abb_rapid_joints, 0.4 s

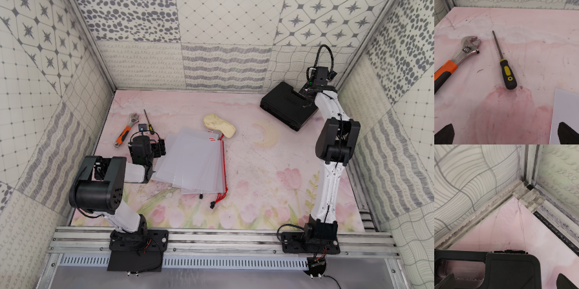R joints -5 140 126 -32 21 30, 626 -426 112, 60 -42 -68, -66 -74 -12, 88. L joints -2 92 24 39 -12 -2, 383 327 61, 86 18 -48, 17 -98 -5, 94. Camera -154 46 889, 54 -1 -84, 1 -100 2
T_ROB_R: MoveAbsJ [-5.4,140.1,126.2,-31.9,20.7,30.2], vmax, fine, tool0;
T_ROB_R: g_MoveTo 87.6;
T_ROB_L: MoveAbsJ [-1.7,91.5,23.8,39.1,-12.5,-2.1], vmax, fine, tool0;
T_ROB_L: g_MoveTo 93.8;

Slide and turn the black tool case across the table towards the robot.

T_ROB_R: MoveAbsJ [-6.0,141.4,128.0,-34.8,19.4,33.8], vmax, fine, tool0;
T_ROB_R: g_MoveTo 88.3;
